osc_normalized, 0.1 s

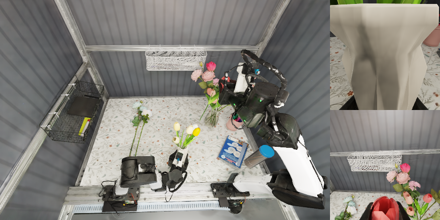R 276 -171 563, 99 13 -6, 12 -99 -10, 27. L 184 -43 94, 90 -42 -13, -42 -91 2, 61. Camera -122 65 891, 63 -2 -78, -3 -100 0

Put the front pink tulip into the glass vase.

[0.083, -0.055, -0.002, -0.055, 0.007, 0.010, 1.00, -0.017, -0.018, 0.012, -0.002, -0.009, -0.078, 0.04]
